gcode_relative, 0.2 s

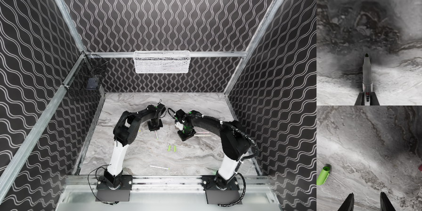R 255 -125 67, -3 -2 -100, 48 -88 0, 33. L 348 78 14, 0 0 -100, 25 -97 0, 9. Camera -135 48 899, 63 1 -77, 0 -100 -1

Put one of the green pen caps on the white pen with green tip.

T1 G91 G1 X-21.4 Y26.6 Z-6.1 A-0.2 B-0.1 C-12.2 S32.9
T2 G91 G1 X0.0 Y0.0 Z0.0 A0.0 B0.0 C0.0 S0.0
